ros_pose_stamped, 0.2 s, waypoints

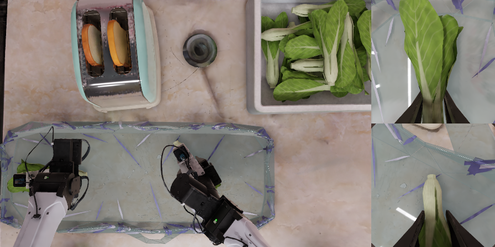R 294 23 17, 48 27 -84, 49 -87 0, 41. L 264 371 17, 0 42 -91, 100 1 0, 36. Camera 366 10 953, 4 3 -100, 0 -100 -3
right_pose: {position: {x: 0.2938, y: 0.0235, z: 0.0169}, orientation: {x: -0.926, y: -0.245, z: -0.277, w: 0.073}}
right_gripper: {position: 0.0407}
left_pose: {position: {x: 0.2637, y: 0.3710, z: 0.0170}, orientation: {x: -0.688, y: -0.693, z: -0.151, w: 0.153}}
left_gripper: {position: 0.0361}

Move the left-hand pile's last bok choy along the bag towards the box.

right_pose: {position: {x: 0.2867, y: 0.0123, z: 0.0345}, orientation: {x: -0.934, y: -0.253, z: -0.244, w: 0.058}}
right_gripper: {position: 0.0310}
left_pose: {position: {x: 0.2491, y: 0.3742, z: 0.0412}, orientation: {x: -0.693, y: -0.688, z: -0.127, w: 0.175}}
left_gripper: {position: 0.0272}
